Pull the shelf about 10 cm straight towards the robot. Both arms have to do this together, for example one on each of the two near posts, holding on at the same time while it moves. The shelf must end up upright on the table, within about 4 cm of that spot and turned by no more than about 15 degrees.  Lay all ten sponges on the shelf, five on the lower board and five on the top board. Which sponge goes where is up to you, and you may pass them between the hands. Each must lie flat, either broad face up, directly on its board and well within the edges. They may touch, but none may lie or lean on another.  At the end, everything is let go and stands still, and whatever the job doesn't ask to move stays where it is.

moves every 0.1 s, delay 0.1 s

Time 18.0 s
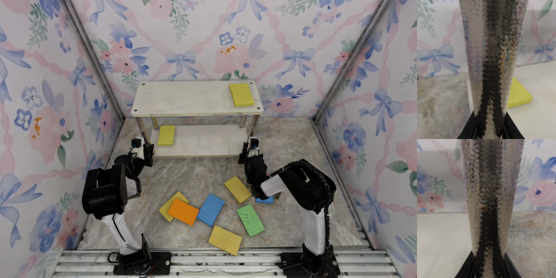C551 R549689397501507600600501498026 L435687393524510596597499476026

R498485465503500499490 L502486469504502499490
R498485467503500499490 L502487470504502499490
R498489470503500498490 L502489473503502499490
R498493472502500498490 L502491476503501498490
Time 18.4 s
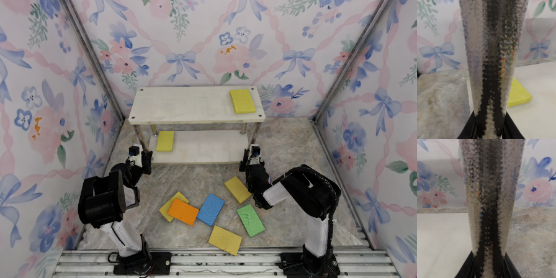C551 R549689387502508600600501498026 L435687384525511596597499475026

R498493478 L501491482503501498490
R498494483500499497490 L500491487503501498490
R498494488500499497490 L500491492
R498494491500499497490 L500491494
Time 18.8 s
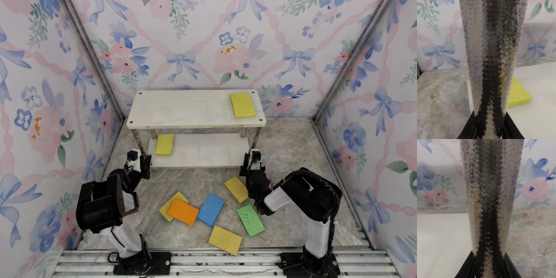C551 R549689382502507600600501498026 L435687379525510596597499475026

R498494493500499497490 L500491495
R498494493500499497490 L501491495
R498494493500499497490 L500491495
R498494493500499497490 L500491495
R498494495500499497490 L500491497
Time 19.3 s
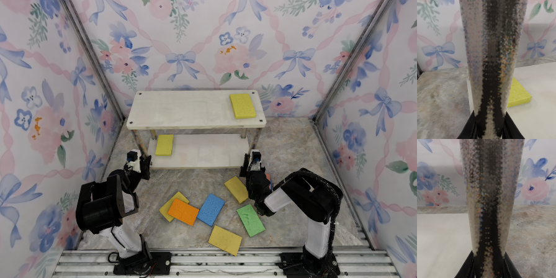C551 R549689381502507600600501498026 L434687378525510596597499475026

R499494498501499497490 L501491500
R500494500501499497490 L501491501
R500494501502499497490 L501491501
R499495501502499497490 L501492502
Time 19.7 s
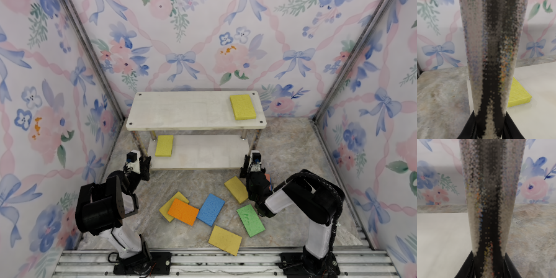C551 R549689380502508600600501498026 L434687377525510596597499475026

R499495501502499497490 L500492502
R499495501502499498490 L500492502
R500496501501499497540 L501493502501501499540
R500498501501500497540 L502495501501501499540
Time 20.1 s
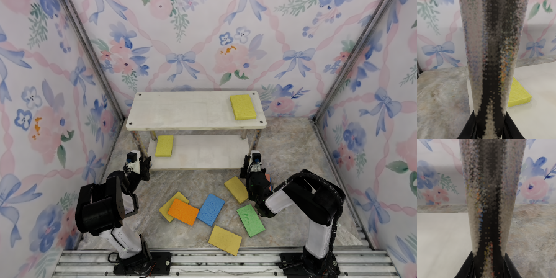C551 R549689380502508600600498498033 L435686377525510596597497475032

R506511488493503501538 L502510489494506501539
R512531474484507503514 L503535475483511502514
R521541456477510503507 L507547459477516502508
R529545446473513504500 L516552447474521503500
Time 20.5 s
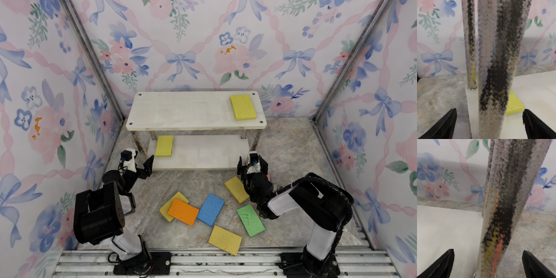C551 R549687376501511599599487501078 L433680375530506595595494470077

R541546439472516505500 L531553439475527504500
R548545436472518504500 L542550436477530504500
R548542439475518505509 L558547434481535504505
R547537444477518505509 L568543432484537504505
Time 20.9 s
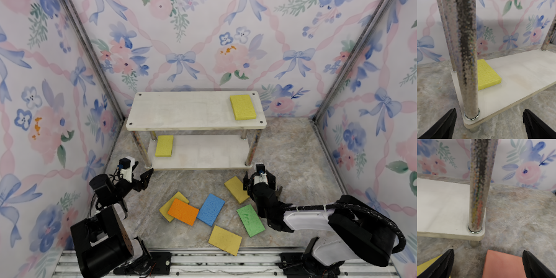C551 R555691358504530595599486500080 L438684361547520586588495453079

R536528459484516508510 L575539430486540506512
R526518472490515510506 L578534427488542507509
R517514485495513510500 L576533430489543511505
R511510493499512510500 L573533431489542514500
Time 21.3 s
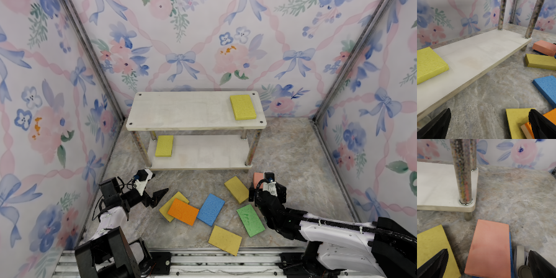C551 R560693348506542591599490498091 L457690345571531563567496426091

R510508498500511509500 L571534433490540515500
R510507498500511509500 L567534435490538516500
R510508498500511509500 L565530442494537516500
R510508498500511509500 L563528448495536516500
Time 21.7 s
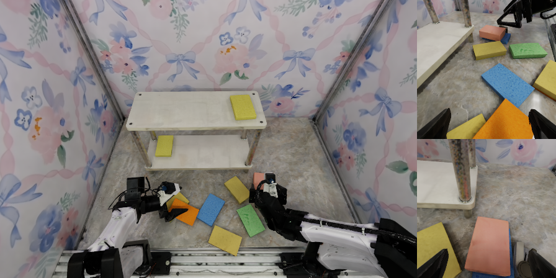C551 R561693347506543590600491498091 L482693329587542527529501404091

R510508498500511508500 L558527450498535516500
R510508498500511508500 L552526453501534517500
R509508498500510508500 L543523457502532515500
R507508498499508508500 L536521458502530513500
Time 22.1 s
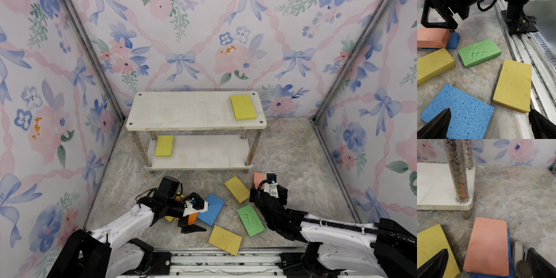C551 R562694347509542590600492494091 L504696312586551490488501401091

R504506499500507508500 L520521466501523511500
R503504499500505507500 L508521470500518509500
R501502500500504507500 L496521480500511508500
R500500500501502506500 L492520486500508508500
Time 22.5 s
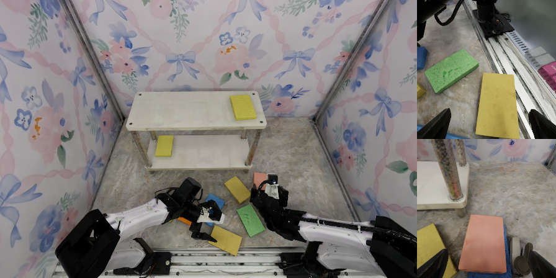C551 R563695347512543589599494490091 L514696304580554474469501405091

R499499500501502504500 L491519488501508507500
L491519489501507507500
R499498501 L491520488500507507500
R499498501 L491520488500507508500
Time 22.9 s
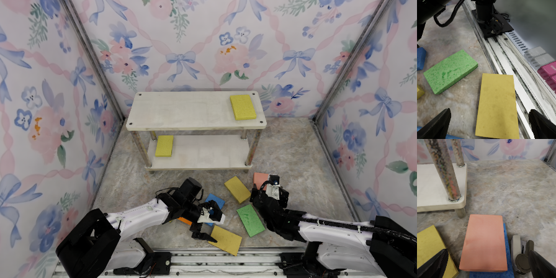C551 R563696346512543589599498487091 L514697304580554474468501405091

R499498501 L491518489500507507500
R499498501 L492512491501506505500
R499498501 L494507494502504503500
R499498501 L496503496502503501500
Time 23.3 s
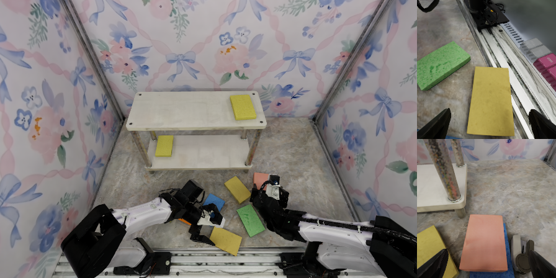C551 R563696346512543589599498487091 L512701301575558470464498407091

R499498501 L498501497
R499498501
R499498501
R499498501
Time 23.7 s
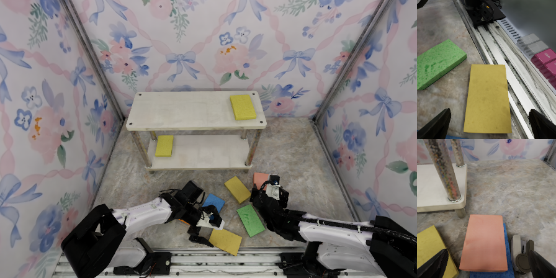C551 R563696346512543589599498487091 L512702301574560469462499407091

R499498501
R499499501
hold
hold
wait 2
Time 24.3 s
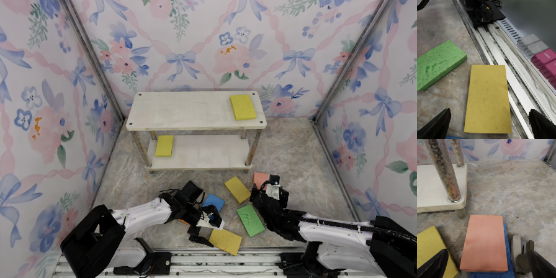C551 R563695346512543589599498487091 L512701301574559469462499407091

hold
hold
R494508509502499505493 L509512503501499498500
R488517518505499509493 L518522505504498496500
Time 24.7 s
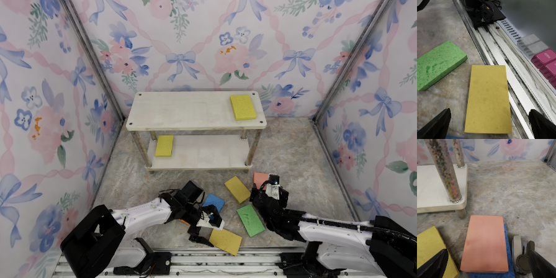C551 R563695347512543590599499488090 L512701301575559469462500407091

R489530519504499507495 L521531502503498497500
R492537516502499505500 L520531501502498499500
R495530509501498504500 L516523502502498499500
R498523505500498503500 L511520502501498499500
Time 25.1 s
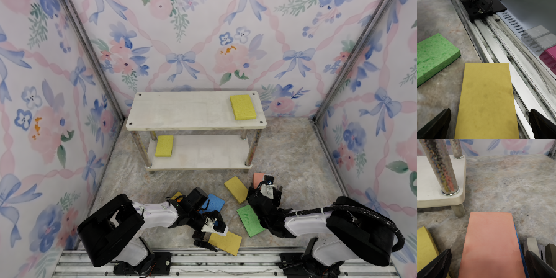C551 R561706352514542590599498486084 L516711298574559468461499408091

R501516500499498502495 L504518502501498500496
R503515497497498501495 L500518501500499501500
R503513495497498500484 L499514501500499501476
R504513494496498499487 L499512501500499501478
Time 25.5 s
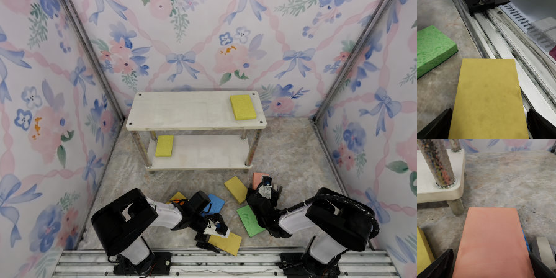C551 R561710353514542590599499485076 L518716298574559469462499408083

R504514493496498499471 L496513498498499503466
R505515493495498498477 L494515496497499505477
R506505492493498496484 L492502496496499507487
R507494491492498494484 L490489496495499510488
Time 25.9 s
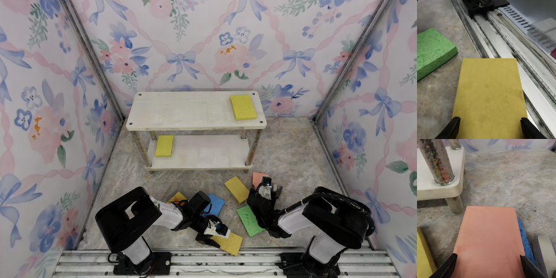C551 R561711353514542590599499485060 L519716298575557468461500408056

R510478486493500493484 L489477496495498510488
R512467483495501493490 L492467497496499508488
R513459478496502492490 L484460502494494508490
R513455474496502490490 L475456506492489509490
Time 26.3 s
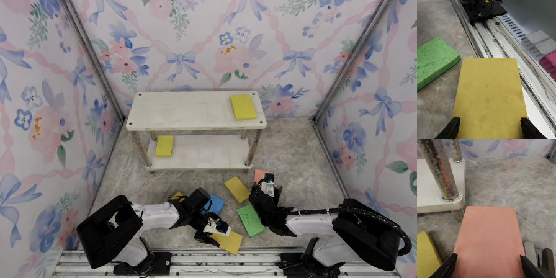C551 R562700352514542590599497485060 L517707297574560468462498408056

R507448473498501491490 L466446513492482509490
R503442474499501491490 L462439519492477508490
R496440476500500492490 L460434523493472507490
R492438479501499492490 L459434525492469506490
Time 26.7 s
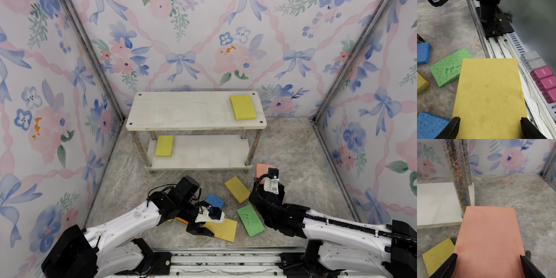C551 R558678346512539591599497488060 L510686304578559481478497402056

R487437483502499492490 L457436528493465505490
R483435486503498493490 L457437532493462504490
R477436492503498493490 L456439536493460504490
R474438497503496492490 L455440540493458503490
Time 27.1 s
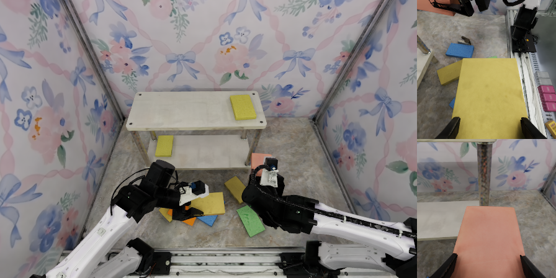C551 R548653342508534594600498493060 L498661315581558510514498401056

R472442506503497494490 L453443546494456503490
R470444513504497495490 L451445549494455503490
R464449523504495497490 L449449555495454503490
R458453530504493499490 L446451559496453502490
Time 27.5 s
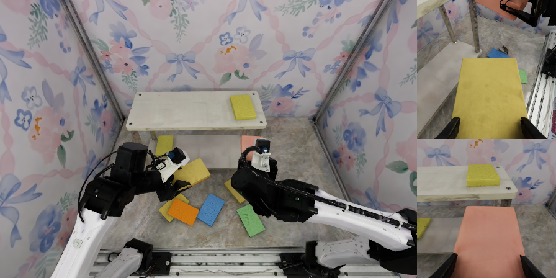C551 R536631344504528596600500496060 L484638329569557544554498416056

R458460540503492500490 L443456564498453502490
R457465546503492500490 L441459568499453502490
R459475552503492499490 L440464575501455501490
R460483555503492498490 L439468580502456501490
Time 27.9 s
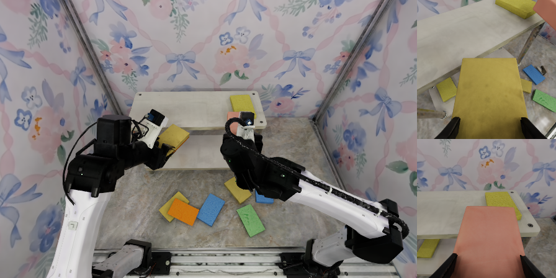C551 R524617358502523597600501498060 L470622348544558569585498447056

R463492556502493498490 L440480581502459500490
R466497556501493499490 L442485580503462501490
R472503550501495499490 L448494572503467501490
R477508545501496500490 L454499568503471501490
